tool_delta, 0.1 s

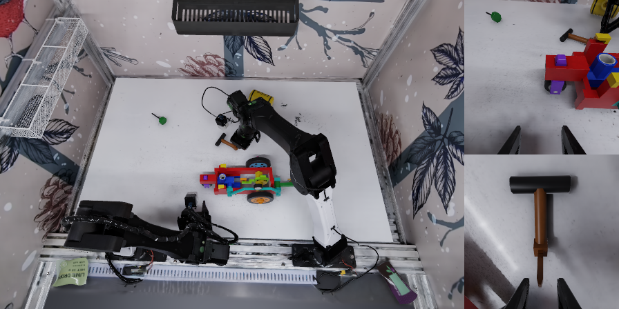R 24 848 479, -15 98 10, 53 -1 85, 28. L -122 838 242, -2 46 89, 100 -3 4, 37. Camera 908, -1 89 45, 100 1 0

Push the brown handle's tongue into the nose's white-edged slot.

R501498513500500500499 L500500500500500500501
